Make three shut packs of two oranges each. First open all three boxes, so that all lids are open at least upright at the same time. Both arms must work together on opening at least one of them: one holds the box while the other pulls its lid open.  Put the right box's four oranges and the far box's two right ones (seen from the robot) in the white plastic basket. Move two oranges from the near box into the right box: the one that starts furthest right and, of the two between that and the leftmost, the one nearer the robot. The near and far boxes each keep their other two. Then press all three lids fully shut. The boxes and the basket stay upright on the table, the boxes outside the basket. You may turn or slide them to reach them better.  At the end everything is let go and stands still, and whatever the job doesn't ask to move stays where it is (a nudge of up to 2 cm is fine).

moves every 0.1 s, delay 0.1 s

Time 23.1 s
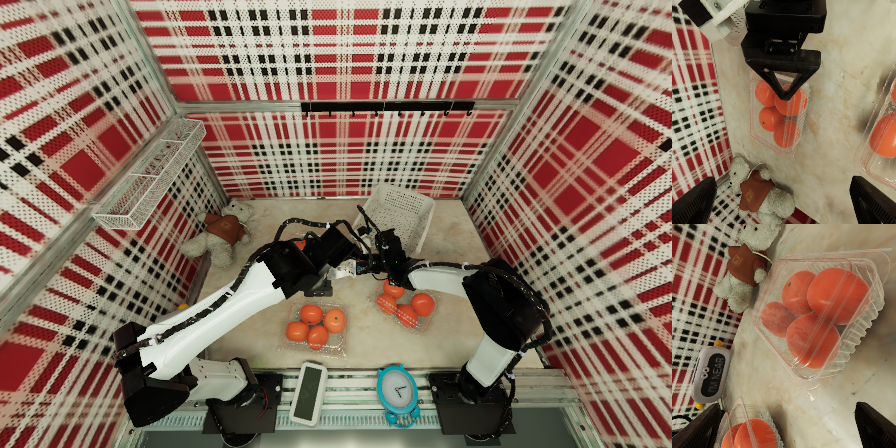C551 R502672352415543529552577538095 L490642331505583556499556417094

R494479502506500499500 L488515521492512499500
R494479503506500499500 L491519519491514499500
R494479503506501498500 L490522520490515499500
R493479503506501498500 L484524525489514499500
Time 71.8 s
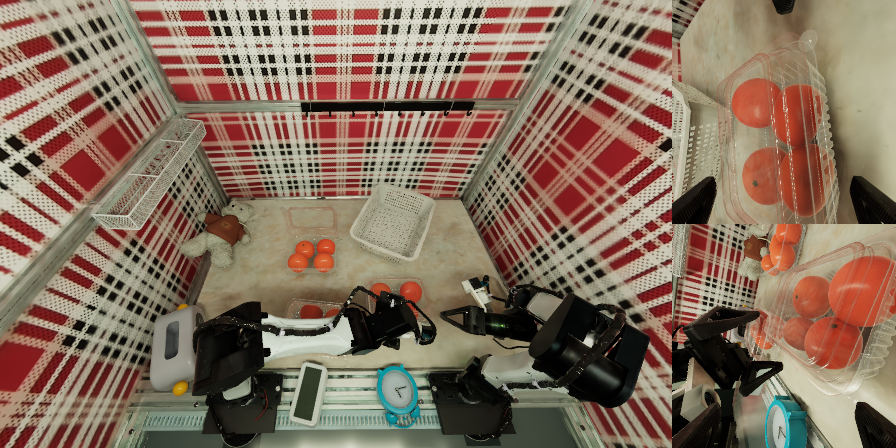C551 R574669305410533528540589524095 L546676308551571548489561422095

R501501502500498499500 L503502505499493501500
R501502505500496499500 L506504511499486501500
R501502507500495499500 L506502517499487501500
R502502509500494499500 L501499521499491500500
R502503510500494499500 L496496521500495500500
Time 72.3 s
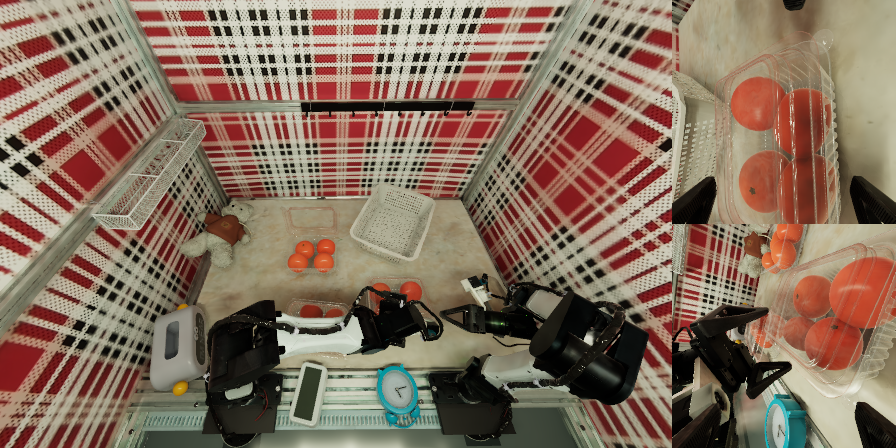C551 R574669306409533525539589524095 L548678311547572552495561421095

R502503511500493499500 L496495521
R502504511500493499500 L499490518
R502504511500494499500 L501486514
R498505508500496499500 L502477512
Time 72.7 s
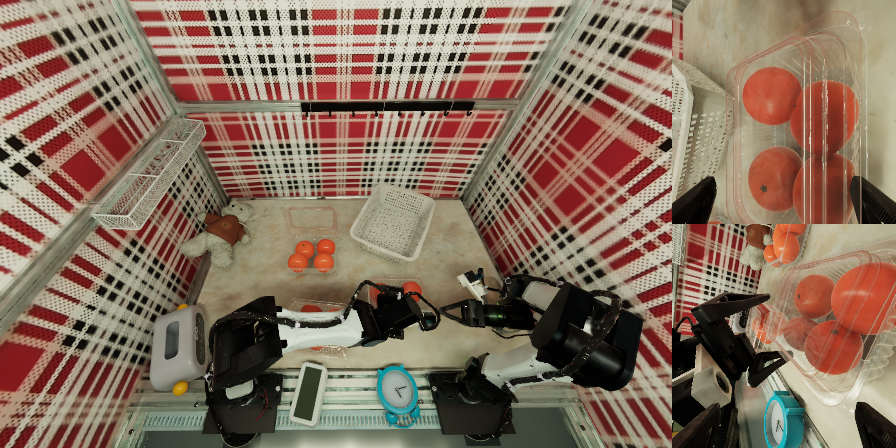C551 R574669309408533519538589526095 L547677316545571554499561421095

R494506506500497499500 L500471513
R487507506 L499468514
R481507508 L497468514
R482511508 L495472512499502502500
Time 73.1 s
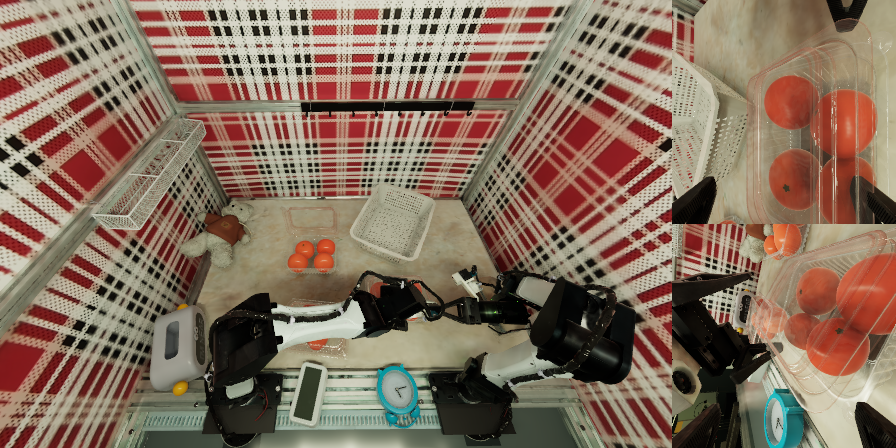C551 R570670309407534513537589526095 L549669320545571554500561421095

R486514510503503499500 L494475510499502502500
R494519512503504500500 L494478508
R498521513503503500500 L495478507
R501516512504502500500 L496470514502502501500
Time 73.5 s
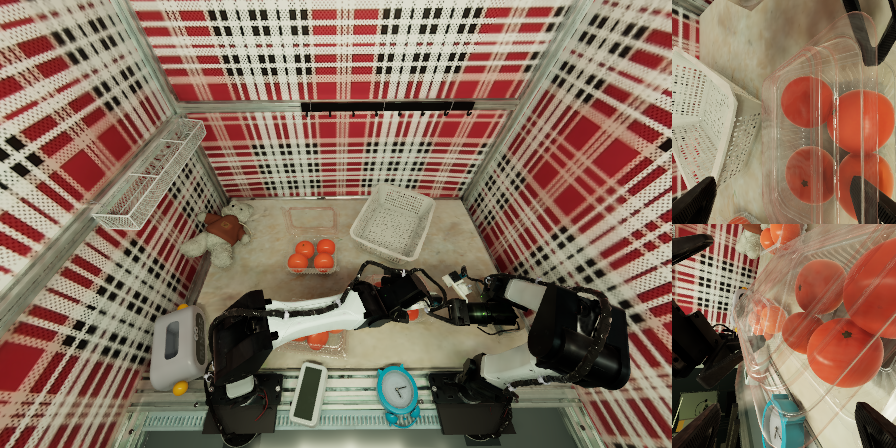C551 R567673310407534514537589525095 L549666323544572554499560420095

R501513509504501499500 L496460521505502500500
R501513506505499496500 L497463520505502500500
R502510504505498496500 L496465523505502501500
R503508504505497495500 L495466525504502502500
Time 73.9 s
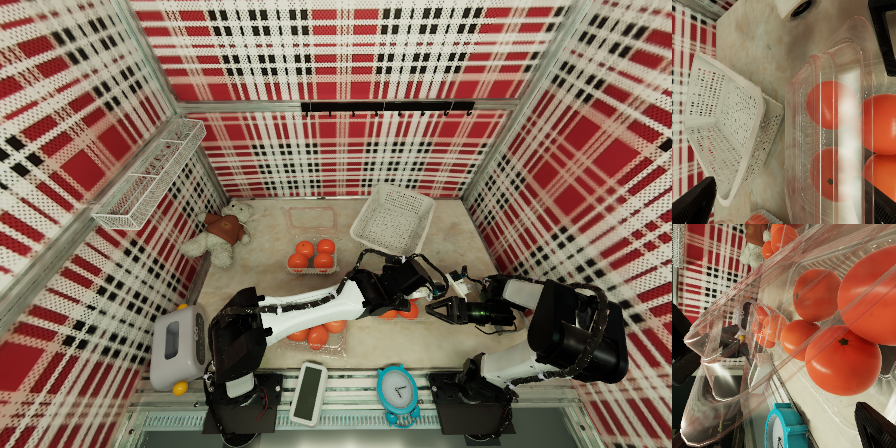C551 R566673311407531517534591522095 L549657328545569557500563423095

R503508503505497495500 L495473521503502502500
R503508503505497495500 L496478523503502502500
R503508503505497495500 L496487521502502504500
R503508503505497495500 L497490519501502504500
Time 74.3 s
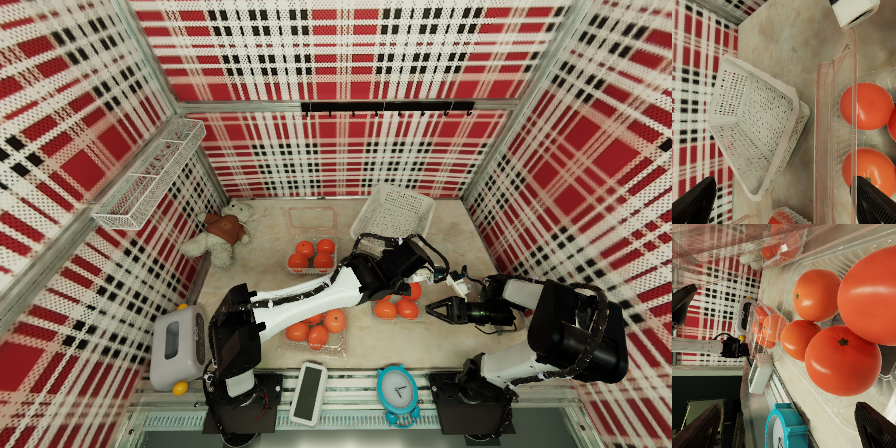C551 R566673311407531517534591522095 L549648336545566560501567426095

R503508503505497495500 L497490519501502503500
R503508503505497495500 L496491517500503503500
R503508503505497495500 L497492515500503502500
R503507503505498496500 L498494511500503502500
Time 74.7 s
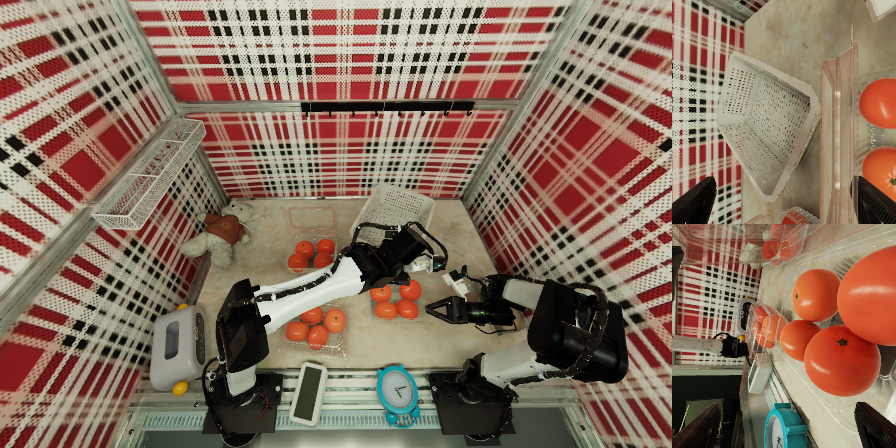C551 R566673312407531517535591523095 L549645342544565561500568427095

R502507503505498496500 L498495509500502502500
R502507503505498496500 L499496508499502502500
R502507503504498496500 L499495510
R502507503504498496500 L497495511
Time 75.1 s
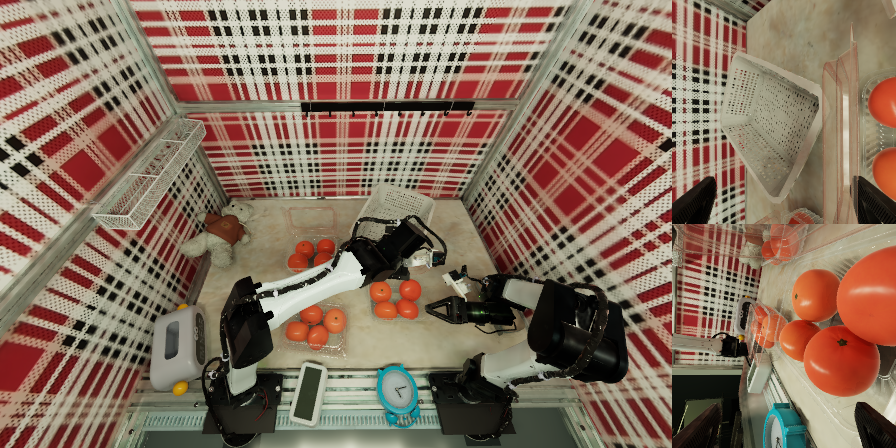C551 R566674312407532517535591523095 L549644345544565561499569427095

R503507503504498496500 L497495511
R503506503504498496500 L497496508
R503506503504498496500 L498497505
R503507503504498496500 L498498502
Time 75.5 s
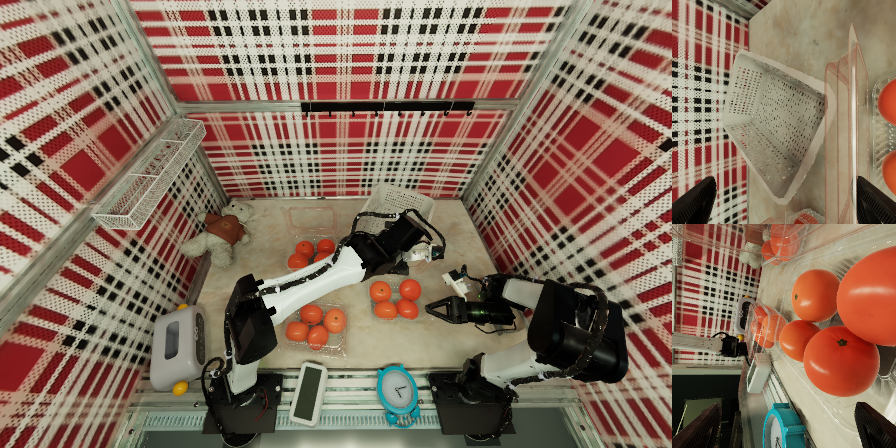C551 R566674312407532517535591524095 L549643348544566562500569427095

R502506502504498497500 L498498501
R502506502504498497500 L498497502
R502506502504499497500 L498498502
R502506502504499497500 L498499501
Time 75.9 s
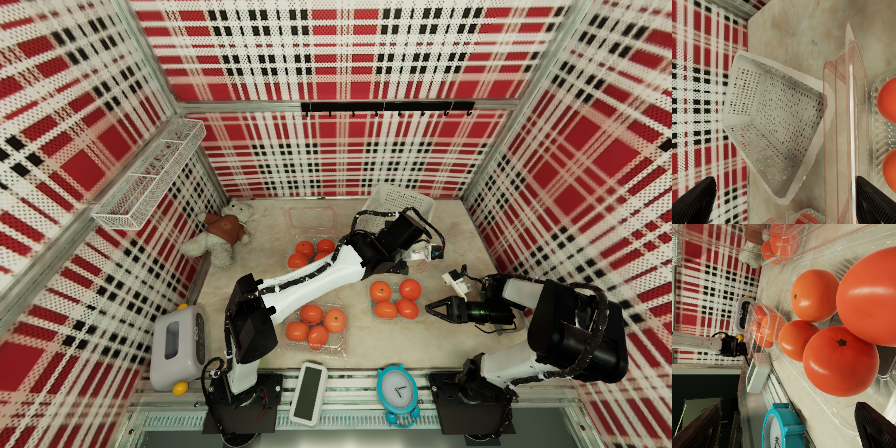C551 R566674312407532517535590524095 L548643348544566561498568427095

R502507502504498497500
R502507502504498497500
R502507502504498497500
R502507502503498497500
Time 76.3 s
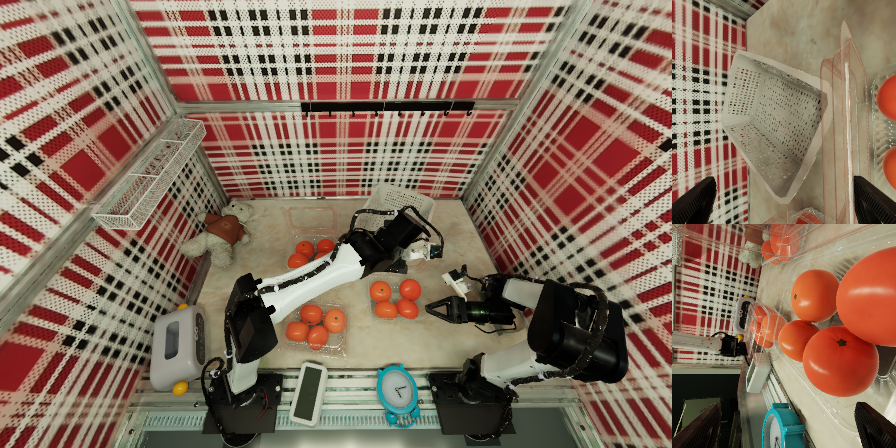C551 R566674312407532517535590524095 L548643348544567560497568427095

R502507502503498497500
R502501503503498497500
R501494505503498497500
R501483504503499497500
R500472503
R498474500
